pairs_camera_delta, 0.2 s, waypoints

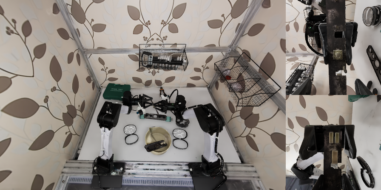R 91 80 883, -99 -5 12, 5 69 73, 24. L 61 51 903, 100 -1 -5, 4 66 75, 65. Camera 887, -4 -66 -75

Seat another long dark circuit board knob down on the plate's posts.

R: position x=+0 y=-2 z=-3 rotation rx=+1.5 ry=-0.4 rz=+0.3 grip=-7 | L: position x=+0 y=+0 z=+0 rotation rx=-0.1 ry=+0.0 rz=+0.1 grip=+1
